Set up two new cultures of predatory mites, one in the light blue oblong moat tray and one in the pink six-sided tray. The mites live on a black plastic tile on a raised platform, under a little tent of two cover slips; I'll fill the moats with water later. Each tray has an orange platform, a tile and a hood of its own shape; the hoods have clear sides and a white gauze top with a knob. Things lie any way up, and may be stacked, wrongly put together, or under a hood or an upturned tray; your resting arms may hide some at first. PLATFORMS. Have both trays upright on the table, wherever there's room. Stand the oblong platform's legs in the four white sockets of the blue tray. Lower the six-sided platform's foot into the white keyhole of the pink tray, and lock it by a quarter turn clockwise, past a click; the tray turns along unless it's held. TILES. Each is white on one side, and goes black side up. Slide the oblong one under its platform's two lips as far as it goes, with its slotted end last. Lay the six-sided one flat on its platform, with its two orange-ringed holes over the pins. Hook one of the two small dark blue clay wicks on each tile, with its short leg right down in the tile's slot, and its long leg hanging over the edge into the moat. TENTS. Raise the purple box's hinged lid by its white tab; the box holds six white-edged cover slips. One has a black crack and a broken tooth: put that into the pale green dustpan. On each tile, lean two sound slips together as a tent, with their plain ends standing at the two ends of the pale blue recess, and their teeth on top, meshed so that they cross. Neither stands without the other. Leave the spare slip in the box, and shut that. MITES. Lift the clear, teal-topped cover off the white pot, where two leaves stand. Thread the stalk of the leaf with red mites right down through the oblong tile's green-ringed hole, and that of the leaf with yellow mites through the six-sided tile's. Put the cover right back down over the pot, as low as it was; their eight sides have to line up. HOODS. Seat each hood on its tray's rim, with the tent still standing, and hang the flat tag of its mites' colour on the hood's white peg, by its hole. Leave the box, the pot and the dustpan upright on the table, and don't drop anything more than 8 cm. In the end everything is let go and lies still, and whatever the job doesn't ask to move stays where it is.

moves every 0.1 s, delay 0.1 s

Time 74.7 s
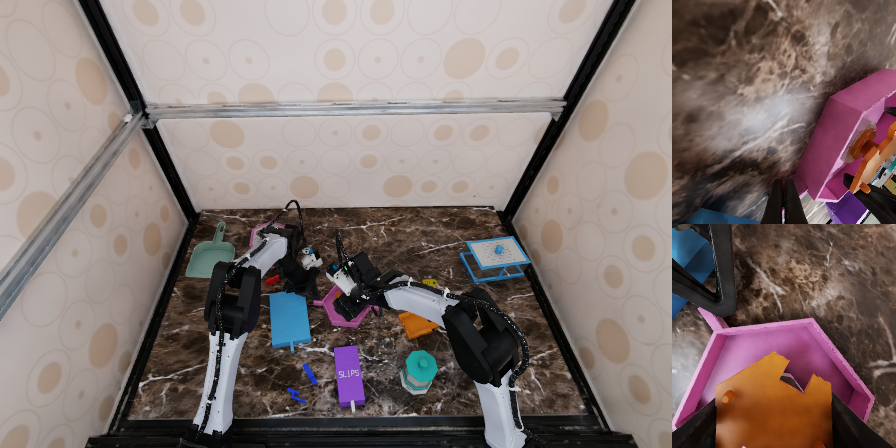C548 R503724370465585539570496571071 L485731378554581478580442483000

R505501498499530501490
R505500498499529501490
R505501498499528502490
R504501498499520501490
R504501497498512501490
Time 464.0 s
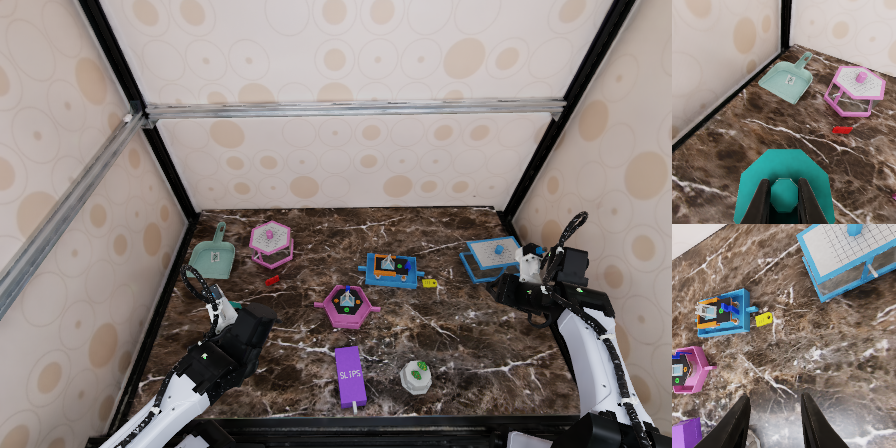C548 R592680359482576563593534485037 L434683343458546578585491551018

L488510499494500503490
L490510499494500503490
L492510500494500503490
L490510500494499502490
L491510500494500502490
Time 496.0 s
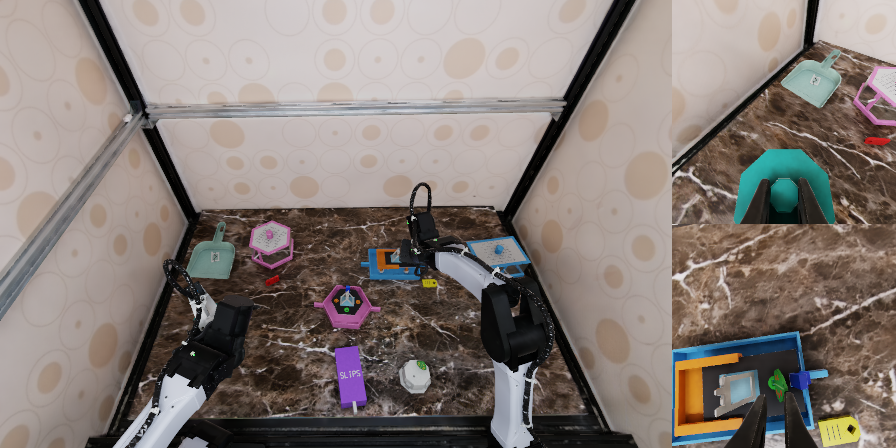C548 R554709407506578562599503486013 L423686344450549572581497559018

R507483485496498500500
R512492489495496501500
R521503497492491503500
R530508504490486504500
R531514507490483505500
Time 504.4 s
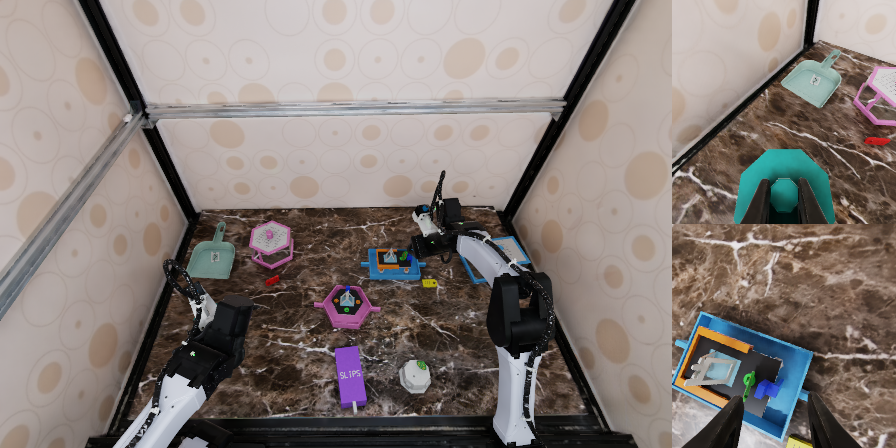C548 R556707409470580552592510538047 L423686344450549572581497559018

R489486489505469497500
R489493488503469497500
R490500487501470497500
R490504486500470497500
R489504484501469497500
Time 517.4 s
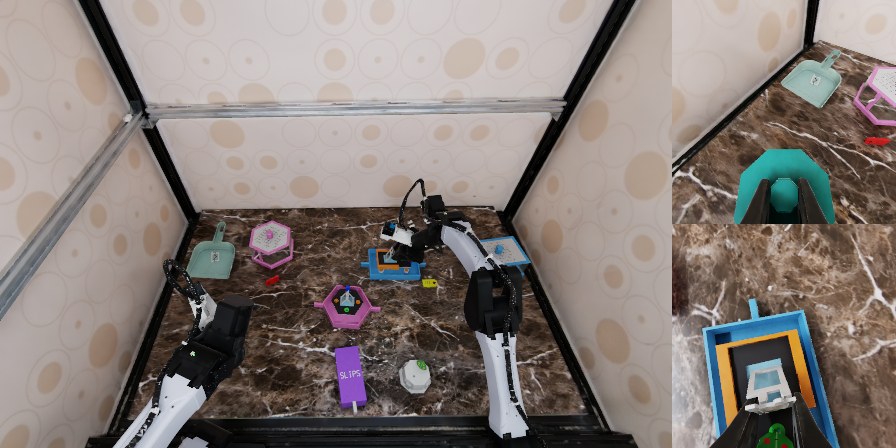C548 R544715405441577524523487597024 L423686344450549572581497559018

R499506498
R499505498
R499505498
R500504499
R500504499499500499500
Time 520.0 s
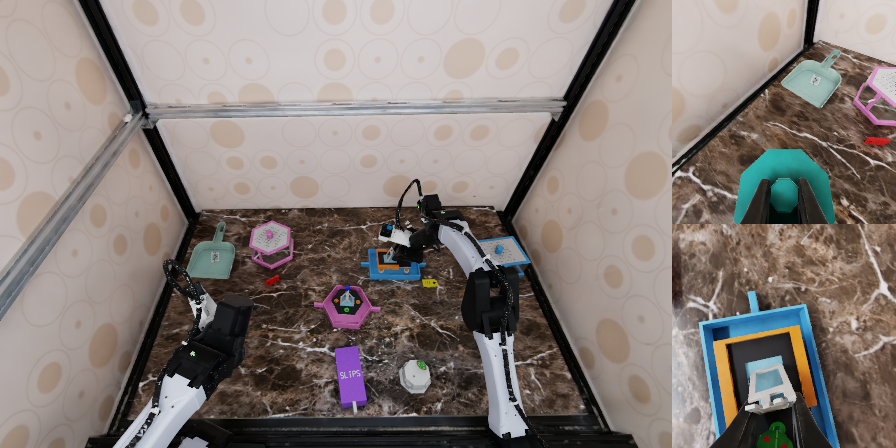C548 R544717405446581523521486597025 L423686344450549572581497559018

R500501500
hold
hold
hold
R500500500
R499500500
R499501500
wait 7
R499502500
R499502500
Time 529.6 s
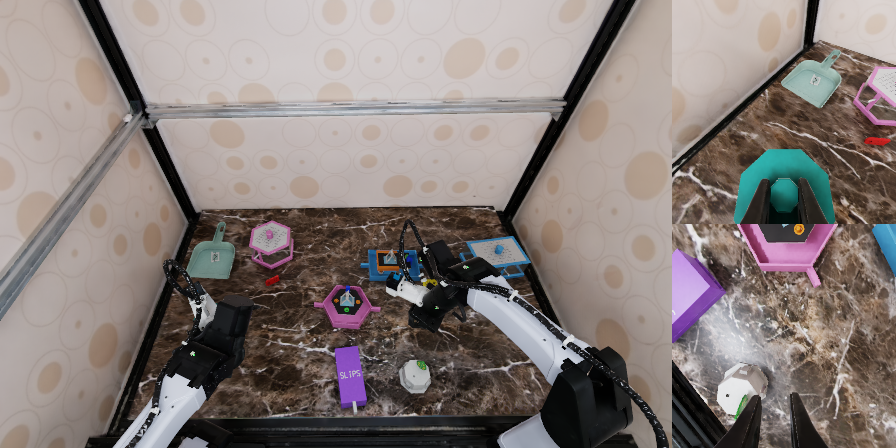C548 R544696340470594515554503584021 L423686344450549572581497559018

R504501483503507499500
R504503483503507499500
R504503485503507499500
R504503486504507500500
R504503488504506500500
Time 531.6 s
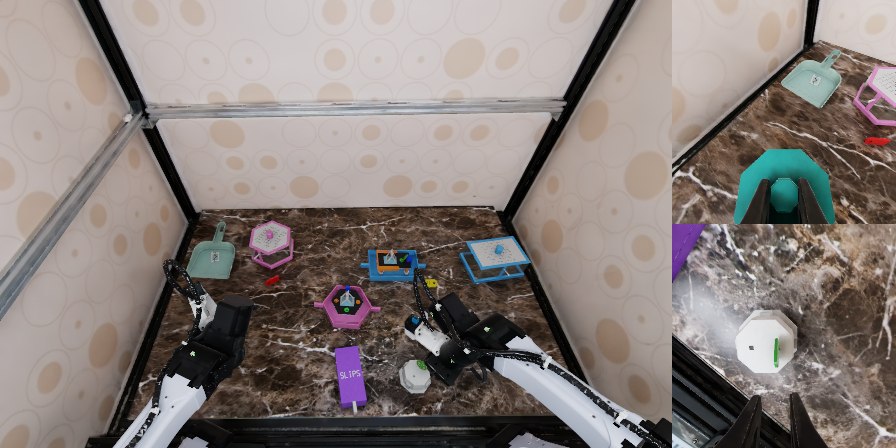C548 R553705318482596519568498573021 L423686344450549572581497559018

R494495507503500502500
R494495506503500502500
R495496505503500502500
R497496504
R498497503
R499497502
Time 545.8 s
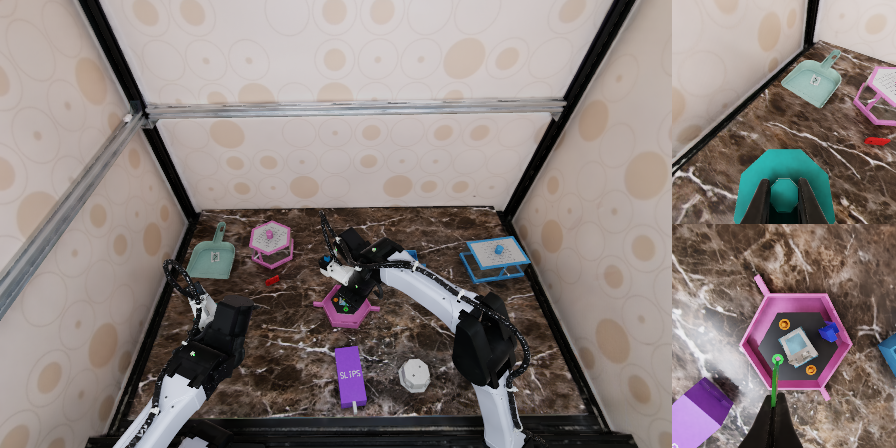C548 R506703360476595520556497582002 L423686344450549572581497559018

R499503501
R499504501
R500504500
R500506500
R500507499
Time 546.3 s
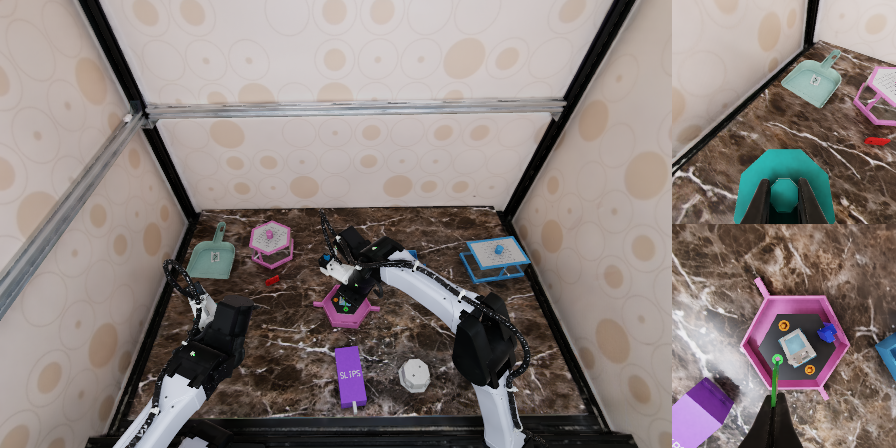C548 R505702361476595520556497582002 L423686344450549572581497559018

R500506500
R500505500
R500502500
hold
hold
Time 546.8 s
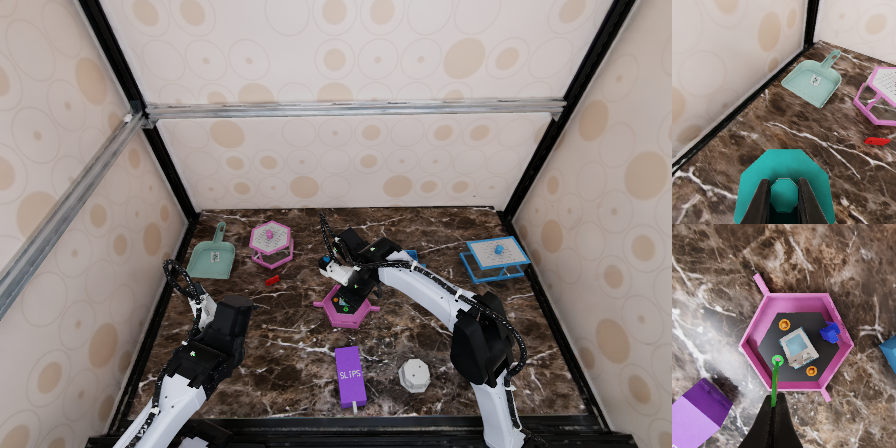C548 R505704361477595519557497582002 L423686344450549572581497559018

hold
R500500500
R500502500
R500503500500501499500
R501504500
R501505500
R501506501499501499500
R501506501
R501506501
R501503500
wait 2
R501499500
R501498500
R500496500501500500500
R500494500
R500494501
R501495501
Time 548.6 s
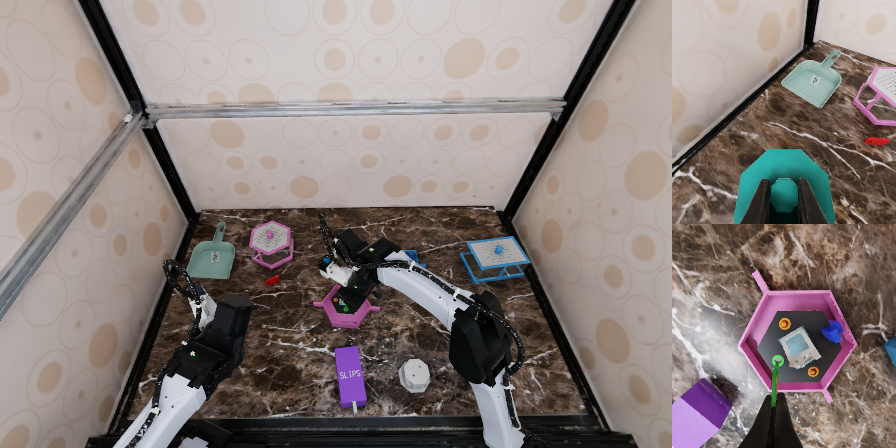C548 R505705361477596518557498582002 L423686344450549572581497559018

R501496501
R501496500501501501500
R500496500
R500496500501502501500
R500496500
R501496500
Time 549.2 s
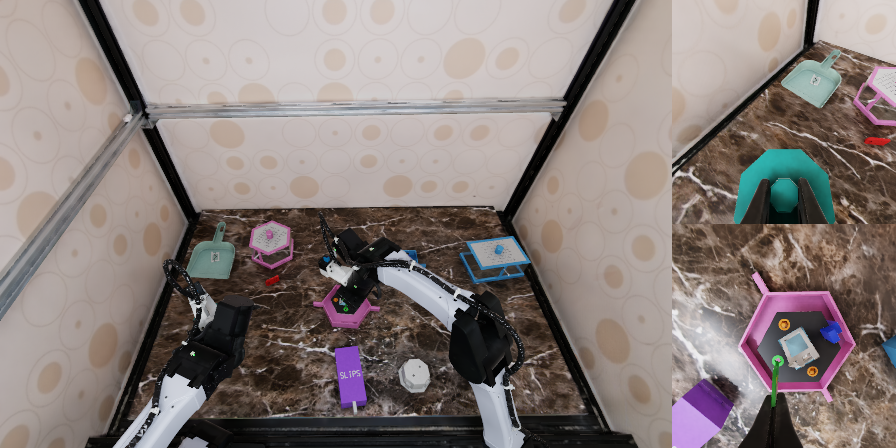C548 R505705361477596518558498582002 L423686344450549572581497559018

R501496501
R501496501
R500495501
R500495500
R500495500
R500495501
R500496501
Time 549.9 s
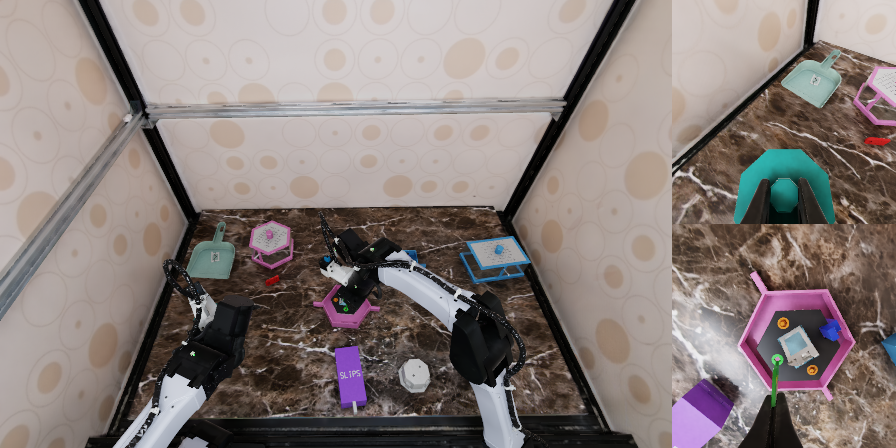C548 R506704361477596519559498581002 L423686344450549572581497559018

R499498501
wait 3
R499499500
R497499500
R497499500
R498499500
R498499500
R498499500
R498499500
R498499500
R498499500
hold
hold
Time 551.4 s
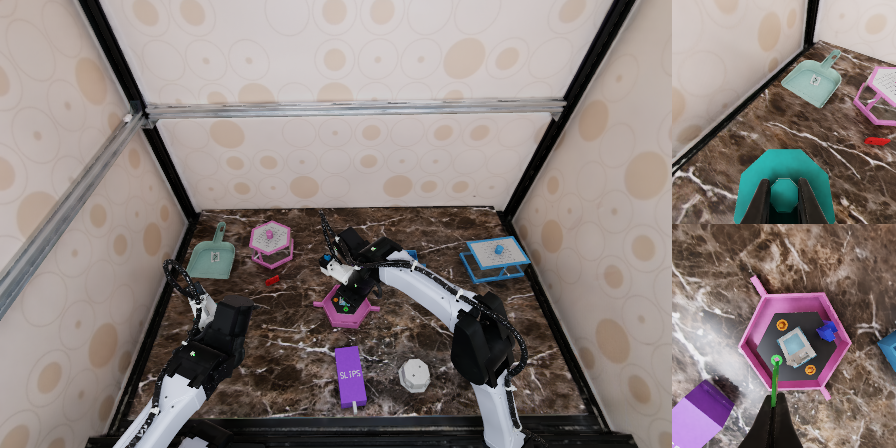C548 R505703361477595520559497581002 L423686344450549572581497559018

hold
R499502499
R500502499
R500502499
R501503499
R501503499
R501503499
R502504499
R502504499
R502504499
R502504499
R502504499
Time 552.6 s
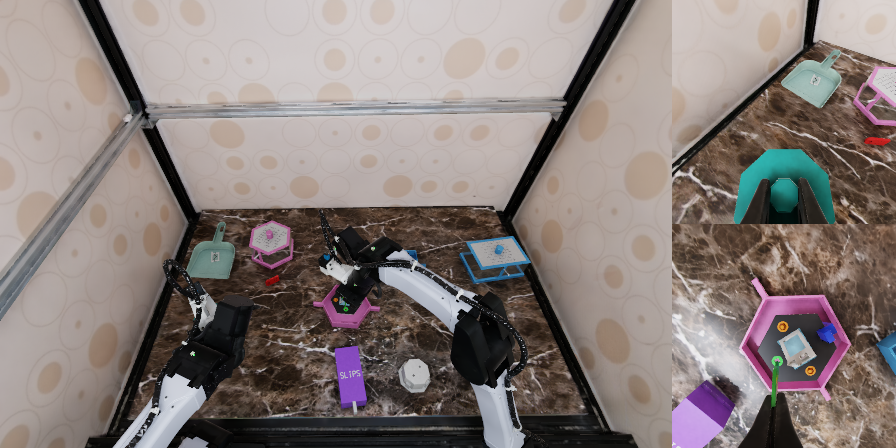C548 R505703361477595520559497581002 L423686344450549572581497559018

R501503499
hold
hold
hold
R499499501
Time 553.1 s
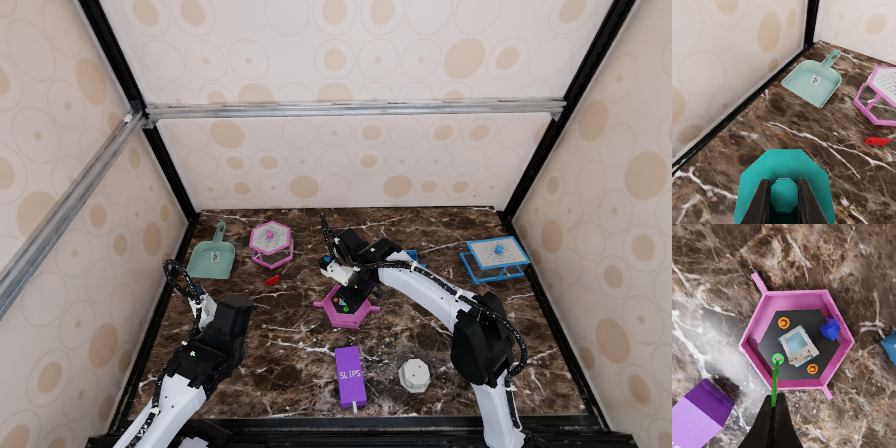C548 R506704360477595519559498581002 L423686344450549572581497559018

hold
hold
hold
R500500500
R500501500500500499500
R500502500
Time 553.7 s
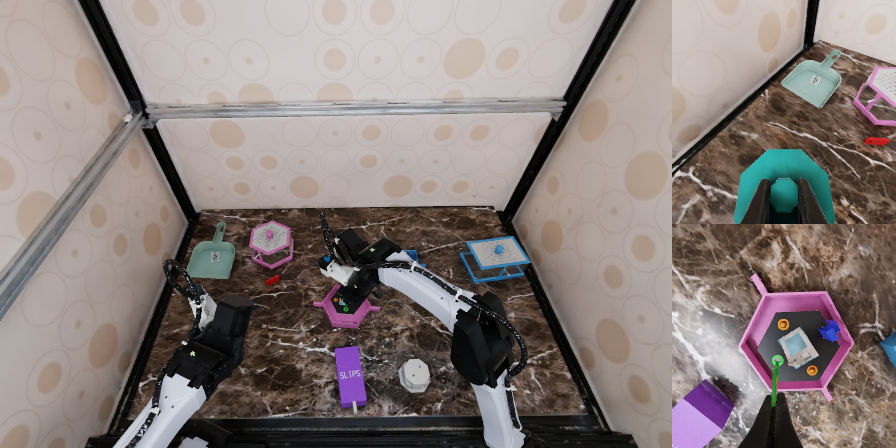C548 R505704361477595520559497581002 L423686344450549572581497559018

R500502500
R500503500499500499500
R500504500
R500504500
R500504500
R500504500
R500504500
R500504500
R500504500
R500504500
R500504500
R500503500
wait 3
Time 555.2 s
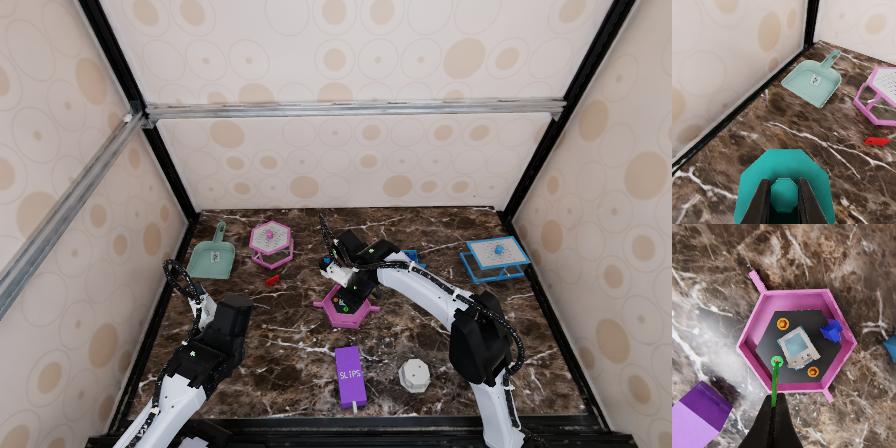C548 R505706361478596519559497581002 L423686344450549572581497559018

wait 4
R500503500
R500506500
R499509501
R499512501
R500514501
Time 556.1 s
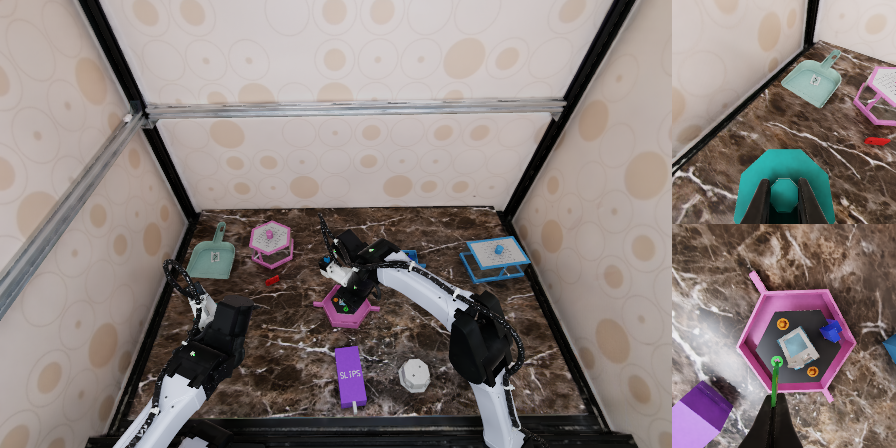C548 R505706361478596519559497581002 L423686344450549572581497559018

R500516500
R500514500
R499513501
R499513501
R499512501
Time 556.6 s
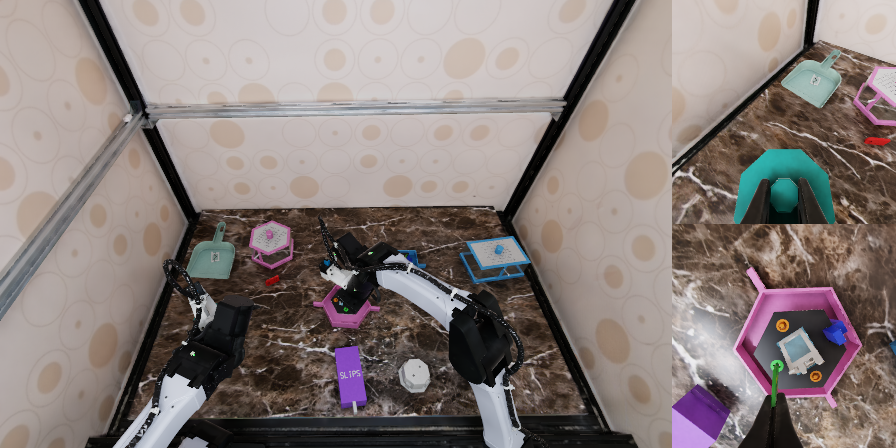C548 R505709361478596519559497581002 L423686344450549572581497559018

R500514501
R500514501
R500512501
R500510501
R500508501
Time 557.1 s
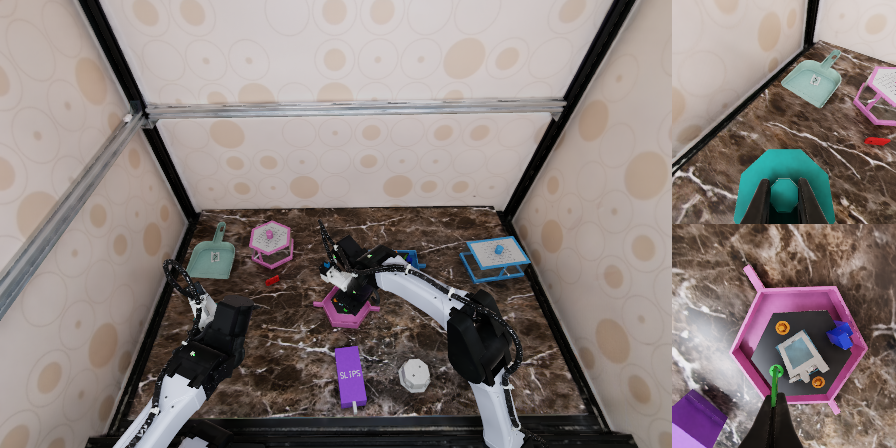C548 R505711361478596519559497581002 L423686344450549572581497559018

R500507500
R500507500
R501505500
R500503501
hold
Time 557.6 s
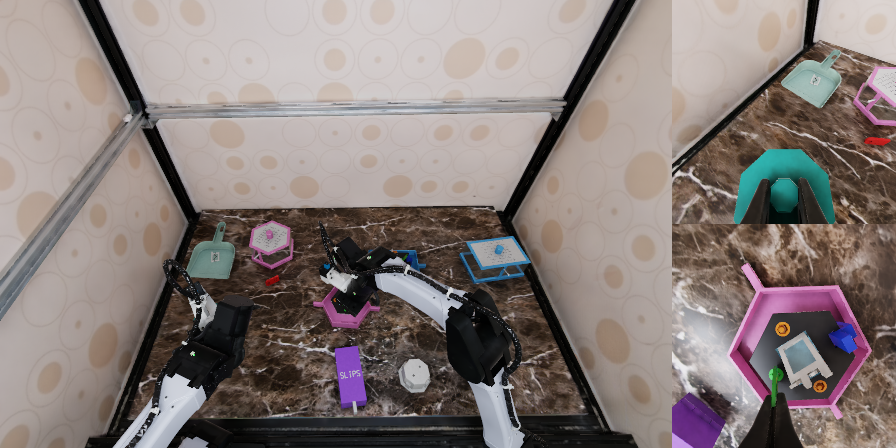C548 R505713361478596519559497581002 L423686344450549572581497559018

hold
hold
hold
R500500500500500501514
R500500500500500501507
R500500499
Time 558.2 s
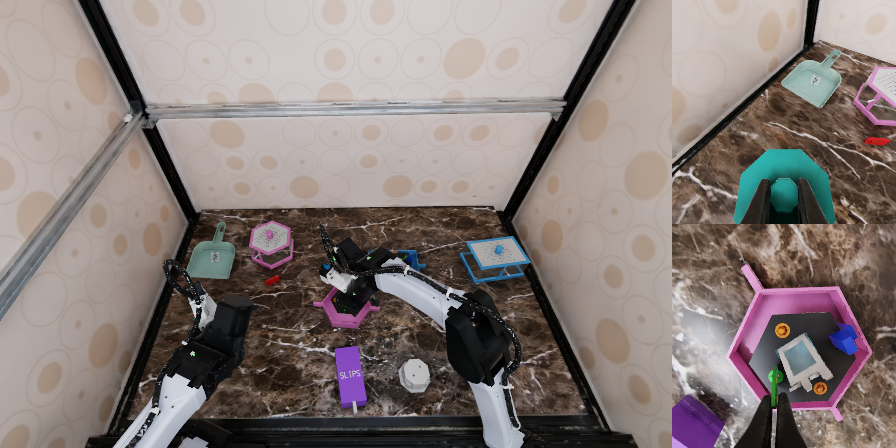C548 R505713361478596519559497581011 L423686344450549572581497559018

R499498499
R499498499
R500497499
R500497499
R500497499
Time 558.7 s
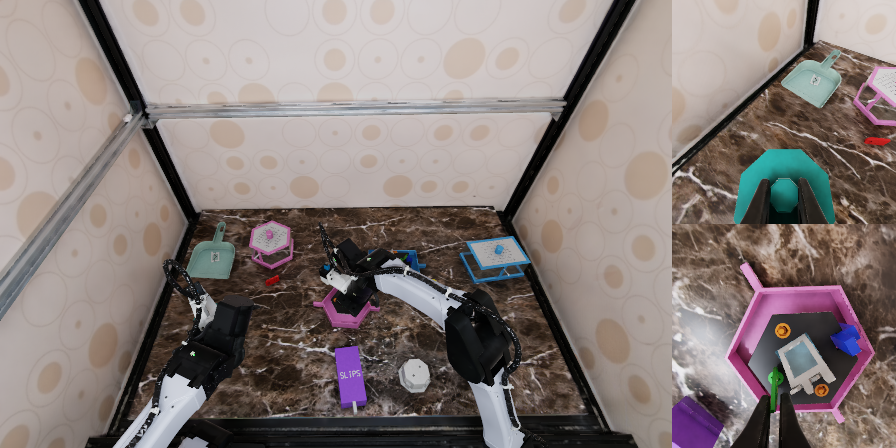C548 R505714361478596519559498581008 L423686344450549572581497559018

R499496500
R499496500
R500496500
R500496500
R500496501
R500496500
R500497500
R500497500
R500497500
R500497500
R500497500
R500497500
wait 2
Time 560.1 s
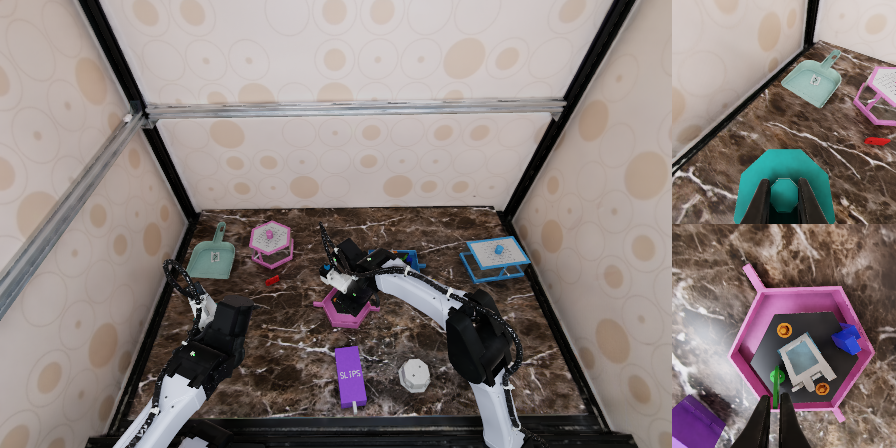C548 R505713361477595519559498581008 L423686344450549572581497559018

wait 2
R500498501
R500496501
R501491501
R501487500
R503476499
R505467497
R510466497501501500500
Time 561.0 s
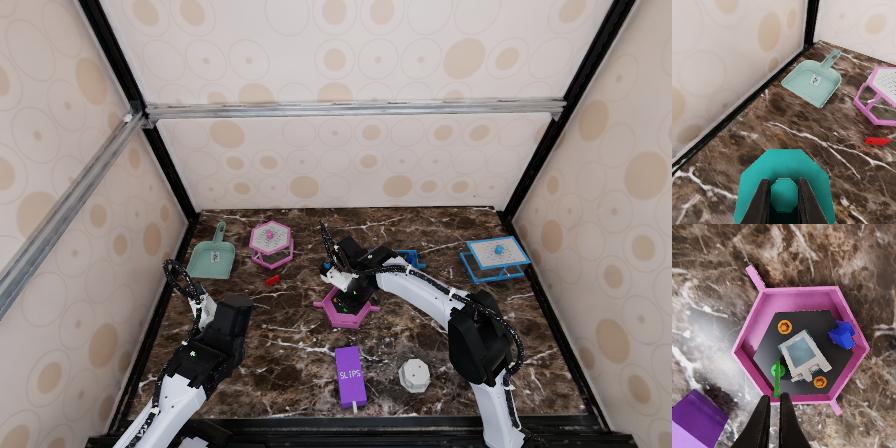C548 R505710360477596519559498581008 L423686344450549572581497559018

R514470497501502501500
R523481497501505501500
R529490498500507501500
R530498498500508501500
R525498501501508503500
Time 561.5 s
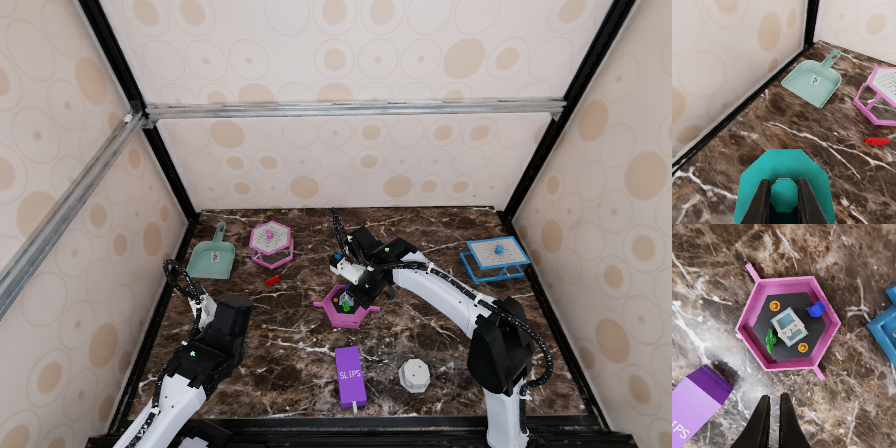C548 R512699359476595522562497578008 L423686344450549572581497559018

R519498503502507504500
R515497504503507504500
R515496505503507504500
R516496505503507504500
R518496505503507504500 L512494507499502499490
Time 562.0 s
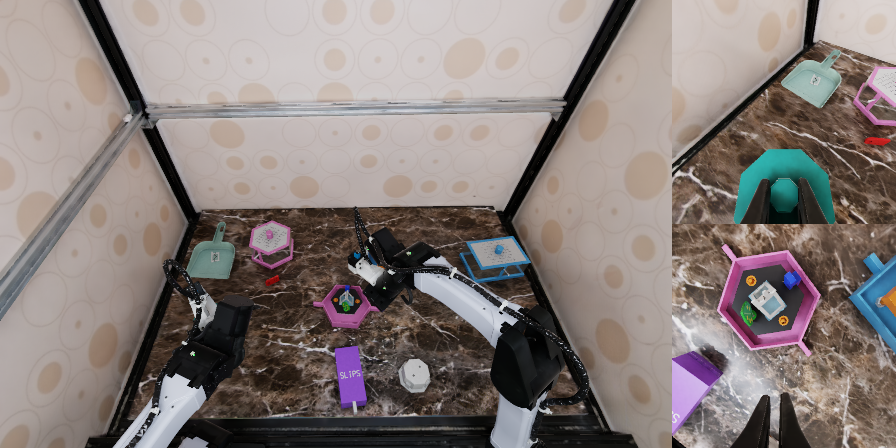C548 R522698358476593526569498573008 L423686344450549572581497559018

R518497505503507504500 L525489515499505499490
R513498505502506504500 L527485517499505498490
R510498505502506504500 L530485518499504498490
R509499505502505503500 L530486515499503499490
R510500504502505503500 L535483516500504498490
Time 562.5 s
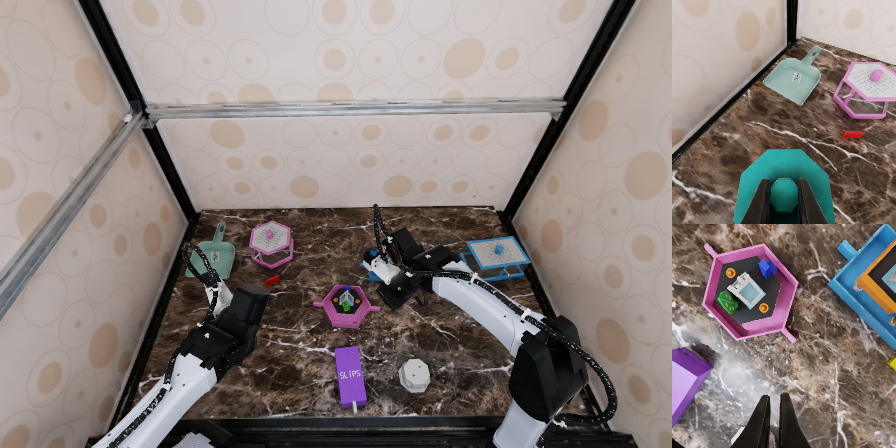C548 R528696358475592530573498568008 L433683350456552574585497553018

R511499504502505503500 L537485515500503499490
R510499504502505503500 L536488513499502499490
R510498505501505503500 L536489512499502500490
R511498505501505503500 L536491510499502500490
R512499505501506503500 L536492508499502501490
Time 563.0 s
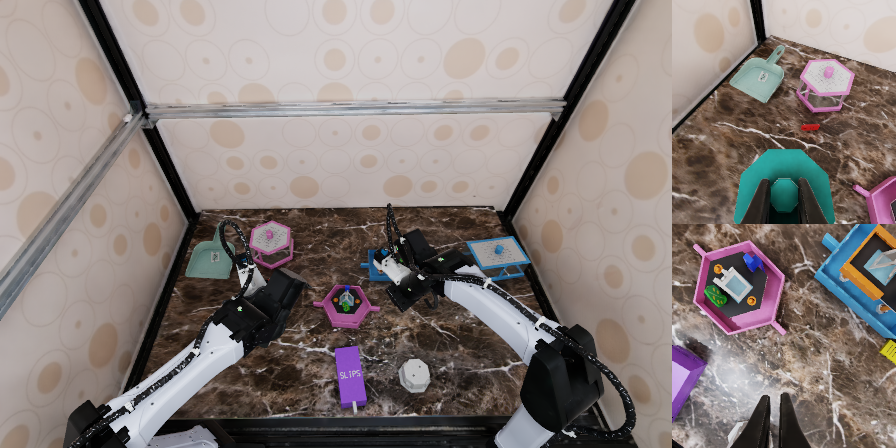C548 R533695358474591533577499564008 L451678357465554576589495545018

R513500503502506503500 L537493507499502501490
R513499503502506503500 L537495505500502502490
R513498504502506504500 L537496503500502502490
R513498506502506504500 L537497501500502502490
R512499505502505504500 L538498500500502502490
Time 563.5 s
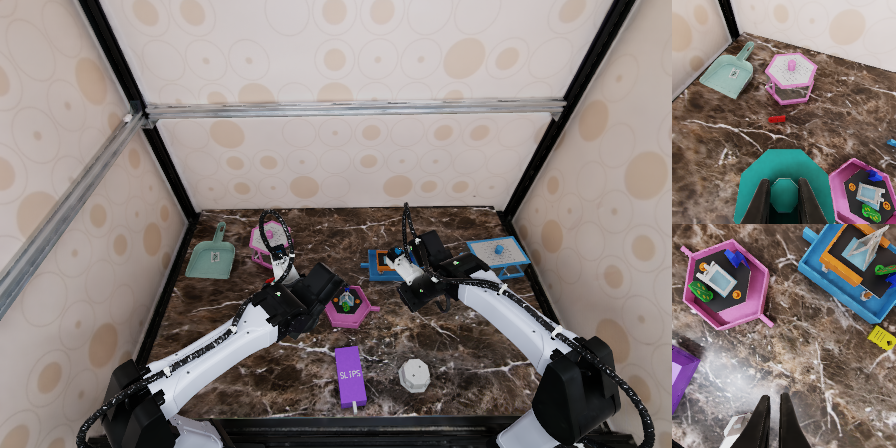C548 R540693357474590536581500559008 L469677360471555578592494538018

R511499505502505503500 L538498499500502503490
R510499505502505503500 L538500497500502503490
R510499505502505503500 L537501495500502503490
R510500505502505503500 L536503493500502504490
R511500505502505503500 L535503492501502504490
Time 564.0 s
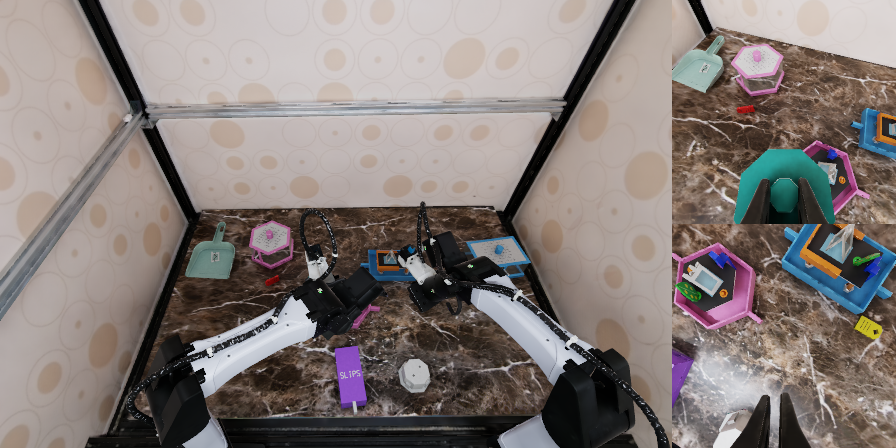C548 R546692357474588540585501553008 L490678359478556580595493531018

R512499505502505503500 L535505490501502504490
R513498505502505503500 L535506489501502504490
R513498505502505503500 L534506488501502504490
R513499505502505503500 L533507486502502505490
R513499505502505503500 L532508484502503505490
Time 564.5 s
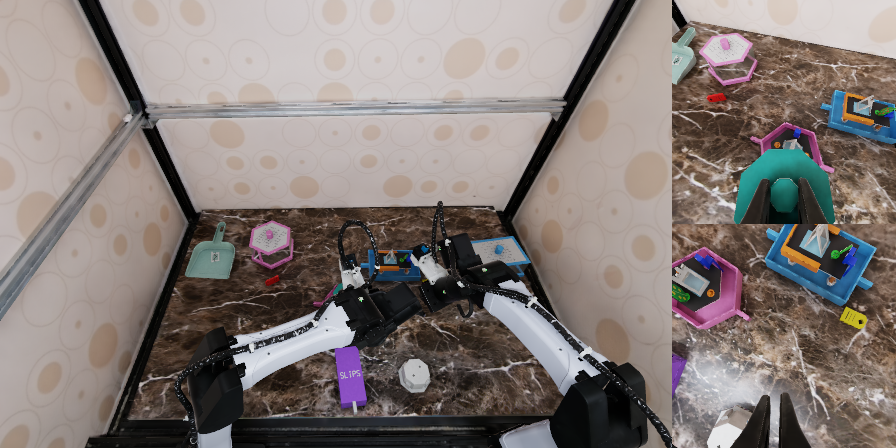C548 R551690357475587543587501549008 L506681356483556581596493525018

R513499505502505504500 L532508483502503505490
R511499505502504503500 L531509482502503505490
R510499505502504503500 L530510481503502505490
R509499505502503503500 L529511480503502506490
R511500505502504503500 L528512478503503506490
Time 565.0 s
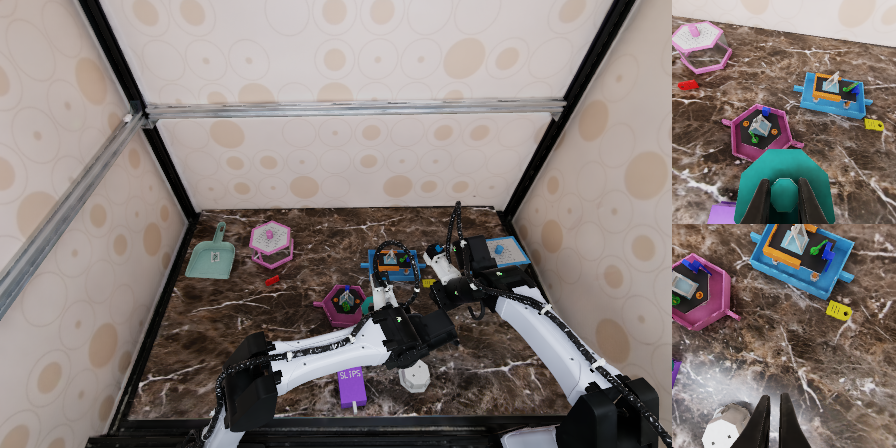C548 R557689357475585546590503543008 L523685348489556582598492519018

R512500506502504503500 L526513477503503506490
R512499506502504503500 L524513476503503506490
R512499506502504503500 L523513475503503506490
R513499505502504503500 L523514473504503506490
R514499505502504503500 L521514473504503506490
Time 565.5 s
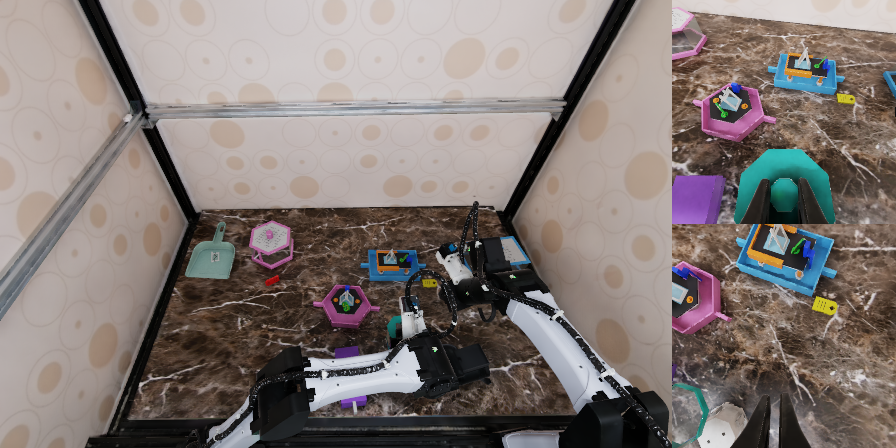C548 R562688357476584549593505537008 L538691338495555584599491512018

R514498505503504503500 L520515472504503506490
R514498505503503503500 L518516471505503506490
R511499505503502502500 L513514475505503506490
R512499506503502502500 L504508485504501507490
R513499506502503502500 L496502495504500507490
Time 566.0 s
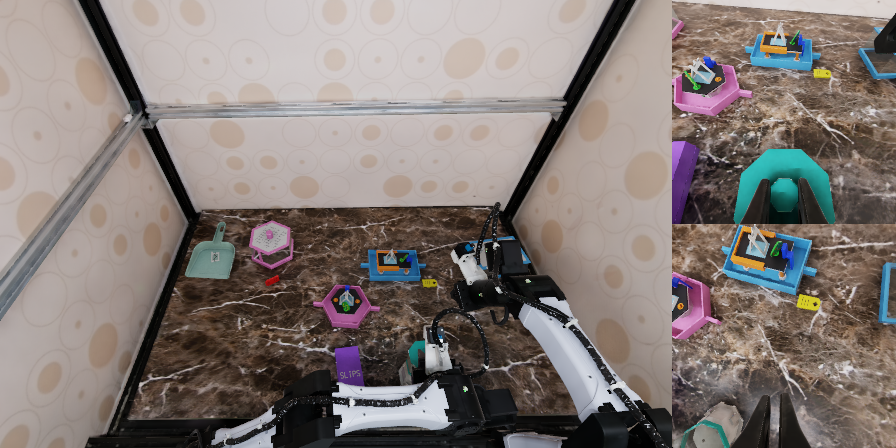C548 R569686356477582552595507531008 L549698326501553585599491505018

R517498506503504503500 L492497501504499506490
R519497505503504503500 L490497503504499506490
R521497505503505503500 L490498503503499507490
R521497505503504503500 L490498503503499507490
R520498504503504503500 L491498502503499506490
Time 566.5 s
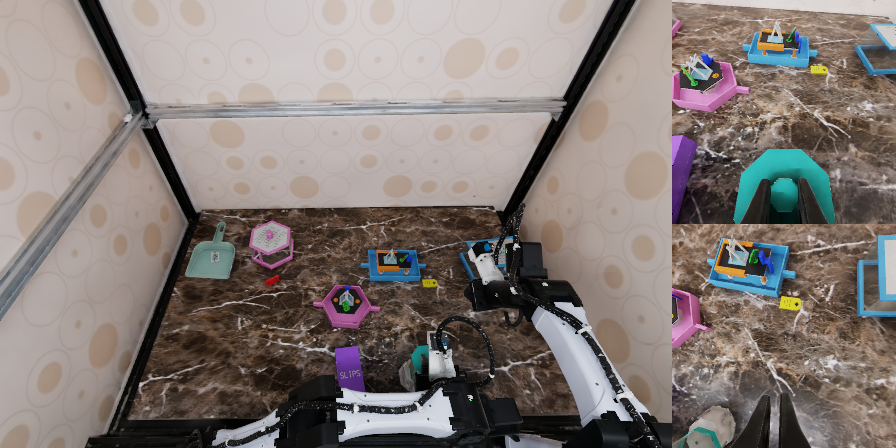C548 R577684357479580556597510522008 L549699324500552585600492505018

R518499504503503503500 L494499502502499504490
R517498504503503503500 L497501501
R516498505503503503500 L499502501
R515498505503502503500
R513499505502502502500
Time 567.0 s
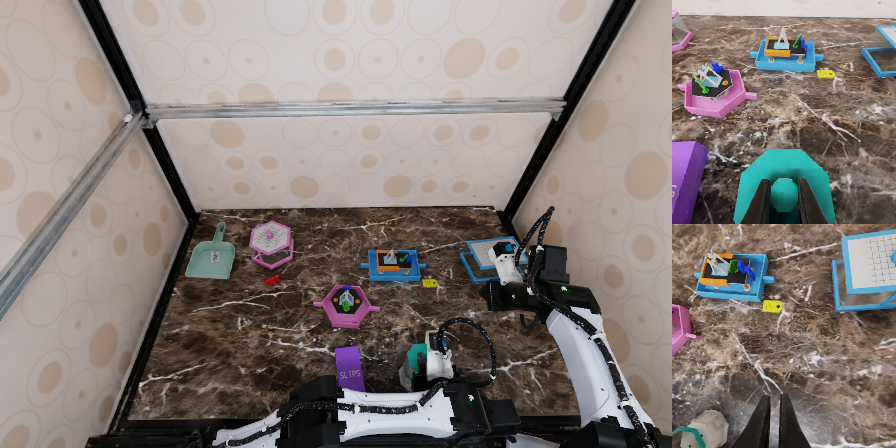C548 R586682356481577560598513514008 L547698325497550586600496505018

R511499505502501502500
R509499505502501502500
R508499505
R508499505502500501500
R508498505502500501500
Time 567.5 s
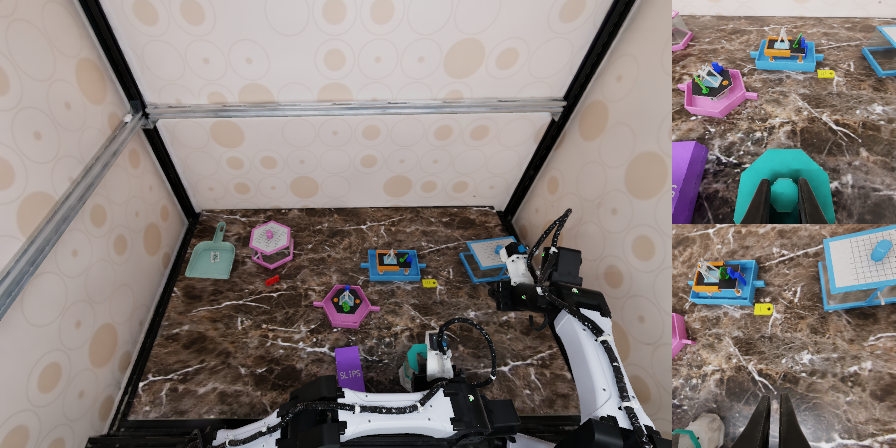C548 R590682356482577562598515510008 L547698325497550586600496505018

R507498505
R504498506
R501499506
R500499506
R501499506
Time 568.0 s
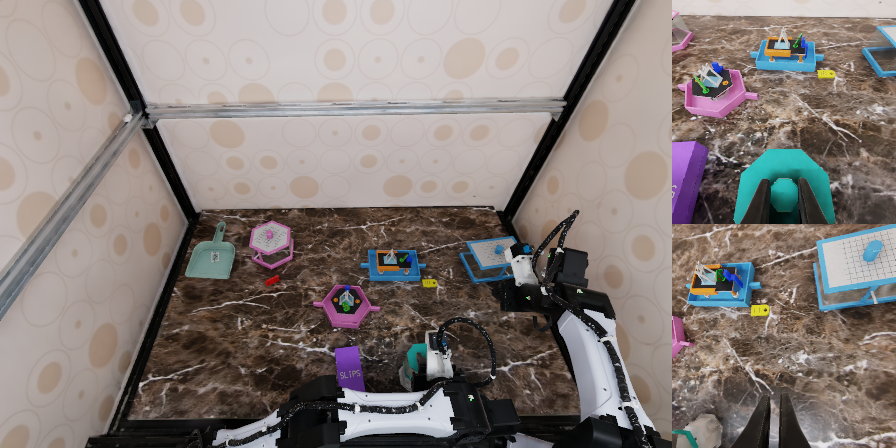C548 R592681356483576563598515509008 L547698325497550586600496505018

R501499506
R501499506
R501499506
R501499505
R501499503
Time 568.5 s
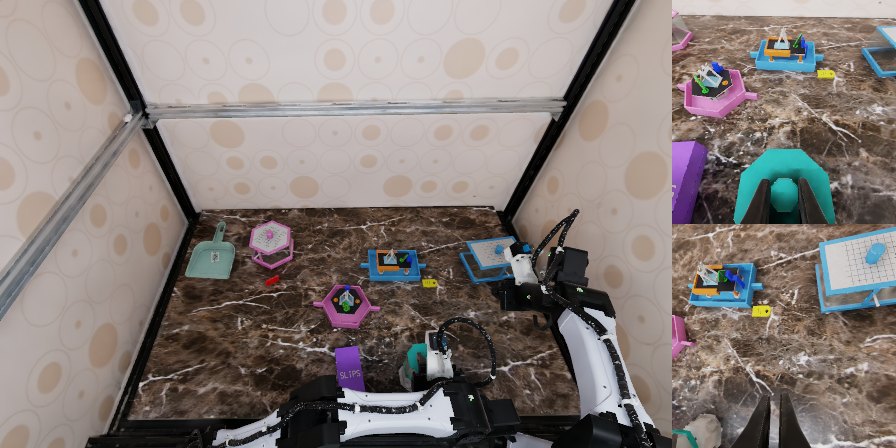C548 R592681357481576563598516510008 L547698325497550587600496505018

R501499502
hold
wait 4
L500503500
L500506500
L499508500
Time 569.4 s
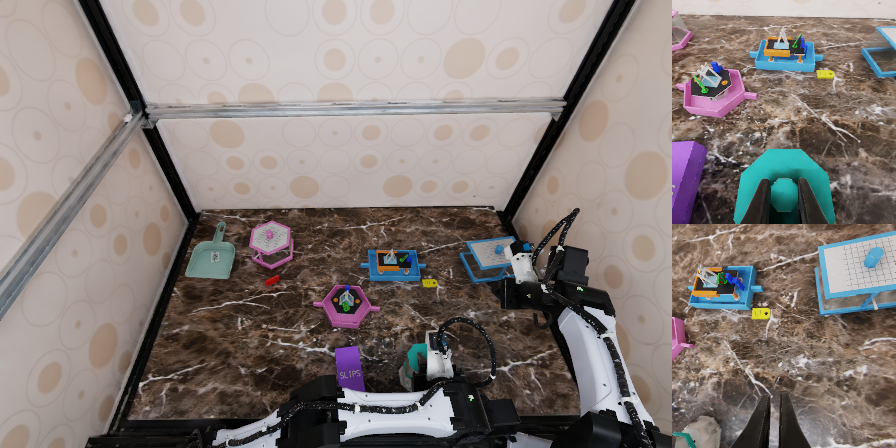C548 R592681357481575563598515511008 L548698325498550587600495505018

L498511500
L497513500501500501490
L497512500
L497508500
L498503500
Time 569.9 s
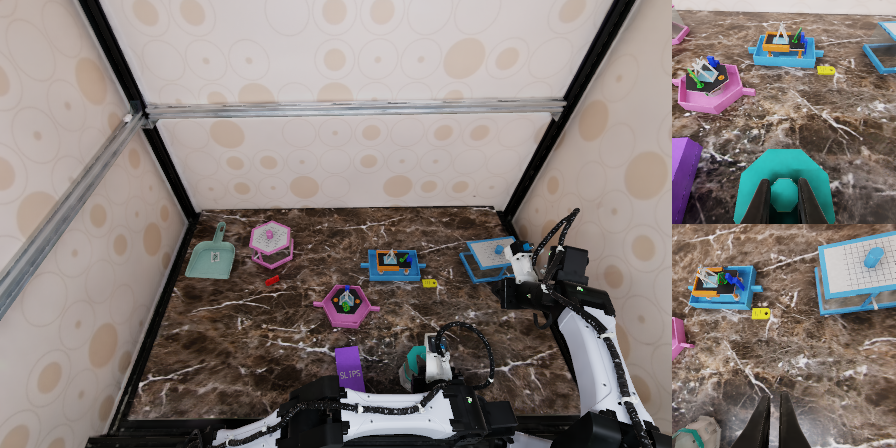C548 R592681357481575563598515511008 L548702325498550587600495505018

L497500501
L497500500
L496500500
L496500500
L496499500
